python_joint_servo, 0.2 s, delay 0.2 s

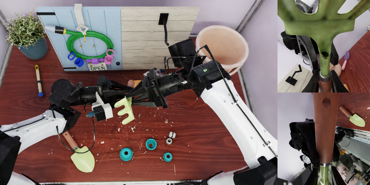R joints 24 90 88 -59 -63 67, 248 -26 304, -19 89 -41, -52 -45 -73, 21. L joints -30 94 44 67 60 43, 275 -16 280, 0 -99 14, -56 -12 -82, 21. Camera -7 -7 861, 44 -6 -90, -2 -100 5
right.servo_j([0.426, 1.572, 1.531, -1.023, -1.099, 1.176])
right.gripper.move(0.021)
left.servo_j([-0.527, 1.647, 0.765, 1.166, 1.042, 0.743])
left.gripper.move(0.021)

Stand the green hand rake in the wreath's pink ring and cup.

right.gripper.move(0.036)
left.servo_j([-0.518, 1.643, 0.766, 1.168, 1.052, 0.744])
left.gripper.move(0.000)
